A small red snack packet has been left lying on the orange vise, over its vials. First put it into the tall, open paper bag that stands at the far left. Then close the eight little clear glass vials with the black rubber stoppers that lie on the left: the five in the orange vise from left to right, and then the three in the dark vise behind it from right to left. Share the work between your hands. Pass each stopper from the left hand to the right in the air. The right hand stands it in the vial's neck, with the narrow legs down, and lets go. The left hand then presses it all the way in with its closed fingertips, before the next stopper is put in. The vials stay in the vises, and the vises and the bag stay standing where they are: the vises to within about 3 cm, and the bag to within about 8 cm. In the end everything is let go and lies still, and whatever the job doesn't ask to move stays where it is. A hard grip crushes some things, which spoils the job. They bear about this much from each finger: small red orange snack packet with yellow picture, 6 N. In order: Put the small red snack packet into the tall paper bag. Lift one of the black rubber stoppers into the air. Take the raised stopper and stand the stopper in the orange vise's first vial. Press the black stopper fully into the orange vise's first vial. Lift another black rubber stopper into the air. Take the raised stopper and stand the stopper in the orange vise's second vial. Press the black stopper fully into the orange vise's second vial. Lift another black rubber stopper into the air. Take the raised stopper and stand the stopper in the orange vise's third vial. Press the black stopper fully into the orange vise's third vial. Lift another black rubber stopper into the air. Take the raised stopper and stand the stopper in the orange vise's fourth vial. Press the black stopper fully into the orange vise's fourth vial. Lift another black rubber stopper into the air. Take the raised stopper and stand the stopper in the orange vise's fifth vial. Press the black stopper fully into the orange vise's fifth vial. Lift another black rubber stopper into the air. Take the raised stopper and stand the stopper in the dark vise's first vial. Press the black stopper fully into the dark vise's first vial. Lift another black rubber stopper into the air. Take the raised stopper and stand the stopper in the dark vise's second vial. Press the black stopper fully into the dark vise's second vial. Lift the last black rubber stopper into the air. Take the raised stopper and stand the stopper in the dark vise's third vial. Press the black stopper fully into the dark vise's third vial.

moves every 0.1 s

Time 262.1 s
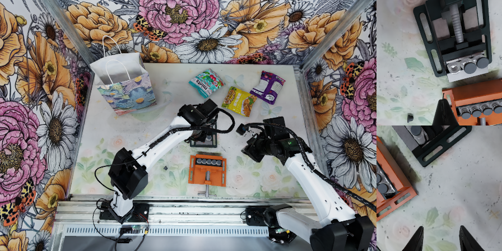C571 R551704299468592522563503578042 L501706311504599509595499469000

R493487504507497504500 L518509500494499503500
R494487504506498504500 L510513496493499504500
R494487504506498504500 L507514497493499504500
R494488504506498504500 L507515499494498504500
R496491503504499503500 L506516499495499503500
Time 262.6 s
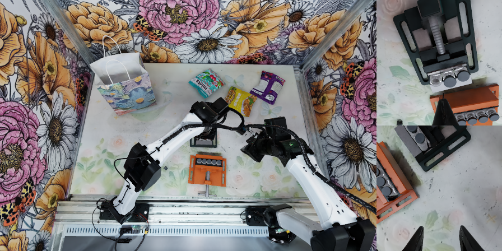C571 R550702300465590525561502579042 L509709312503600506595499469000

R498495502 L503515498495499503500
L503512498495499503500
L504511498496499503500
L504512498496499503500
L503513496495500503500
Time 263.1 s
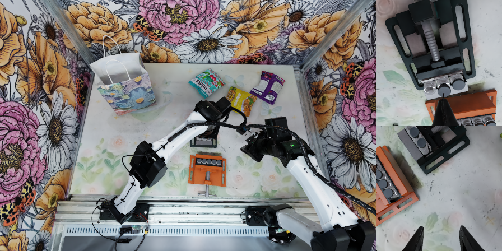C571 R550701300463589526561502579042 L511711313503600505595499470000

L501512496496500503500
L499510496496500503500
L497508495496499503500
L497508496497499502500
L496508496497499502500
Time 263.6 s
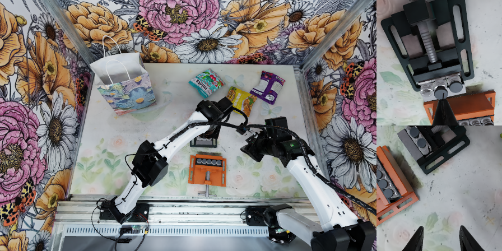C571 R550701300463589526561502579042 L512711313503600504595499470000

L496509496497500502500
L496508496497500502500
L496508496497500503500
L497507497498500502500
L498504498
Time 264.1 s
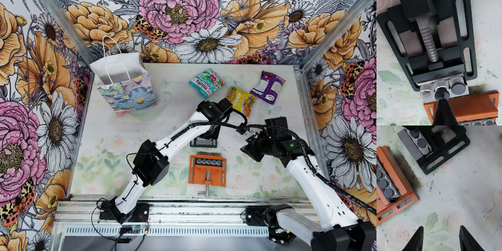C571 R550701300463589526561502579042 L512714312501600501595500470000

hold
L500498500
L500498501
hold
L500498500
L501498500
L501498500
L500498501
L500498501
L501498501
L501498500
L501498500
L500498501
L500498501
L501498501
L501498500
L501499501
L502500501
L501501501
L501503501500500500500
L501504502
L501505501499500501500
L502508501
L502510501498500502500
L501520501
L501528501
L500533500
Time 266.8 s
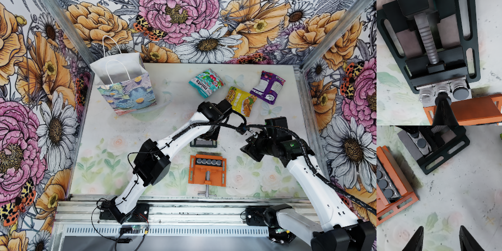C571 R550701300463589526561502579042 L512716312500600501595500470000

L501528500
L500532499
L499536499498500503500
L499538499497500503500
L499541499497500503500
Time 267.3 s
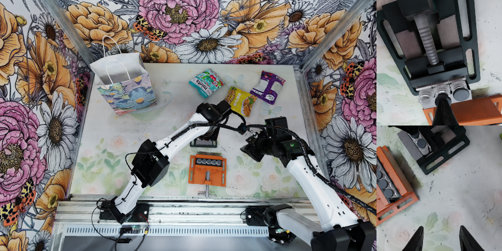C571 R550701300463589526561502579042 L512716312502600502595499470000

L499544499497500504500
L500546499496500504500
L499549499496500504500
L499545499496500504500
L499545499496500504500
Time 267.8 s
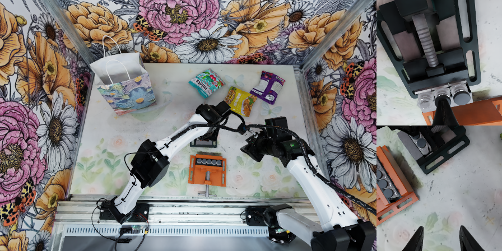C571 R550701300463589526561502579042 L512717312502600503595499470000

L499545499496500505500
L499545499495500505500
L499545498495500505500
L499545499495500505500
L499545499496500505500
L499545499496500505500
L499545498495500505500
L498531499495500505500
L498516499495500505500
L499503499496500505500
L499489498496500504500
L493483493499492502500
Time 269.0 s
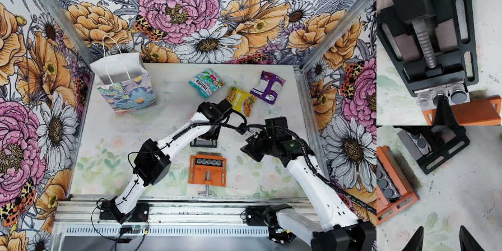C571 R550701300463589526561502579042 L513715313501600502596499470000

L484481486501484502500
L472488476503478502500
L469487474507475500500
L470487478511474497528
L474489483513473496528
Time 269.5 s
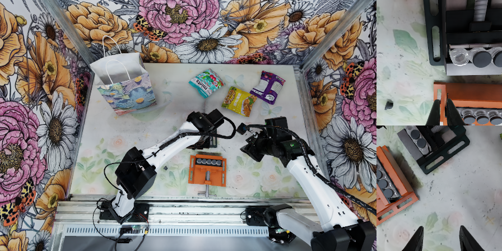C571 R550701300463589526561502579042 L500713301497600502600503495018

L474494485513472496519
L474497485513471496500
L472497483512471497500
L472496483512471497500
L471495484513471497500
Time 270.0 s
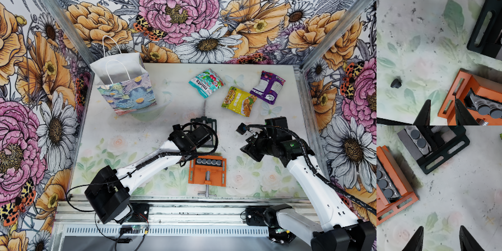C571 R550701300463589526561502579042 L487712290497599511596500528028

L469497483512471498500
L468497482512471498500
L467498481511471499500
L469505482511471499500
L473510486510472499500
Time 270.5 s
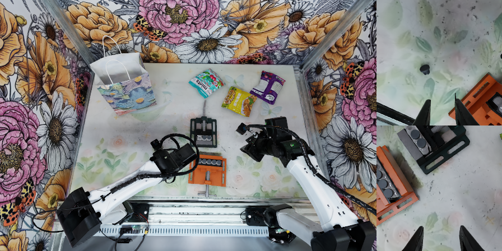C571 R550701300463589526561502579042 L474713280494598520581494558028

L480511492508478500500
L489513500508481500500
L496514505508484500500
L497516506507486500500
L498515506506488500500
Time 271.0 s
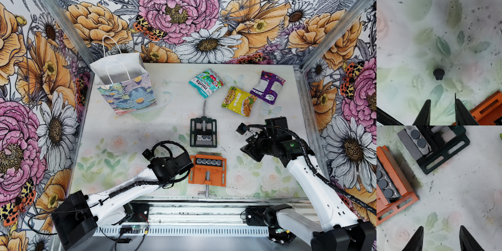C571 R550701300463589526561502579042 L471718278491597524567489573028

L497515505505490501500
L498513504504492502500
L498510504503494502500
L497510504502497504500
L496510504501498506500
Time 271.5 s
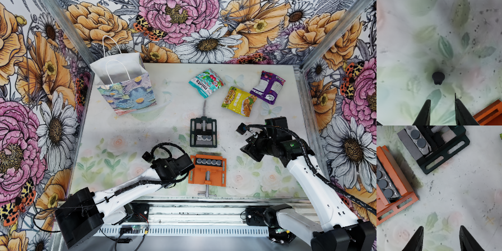C571 R550701300463589526561502579042 L471722278490596525561486578028

L495512503500499507500
L495509502500500506500
L497505503501500504500
L497502503501500503500
L497502503501500503500
L496502503501500504500
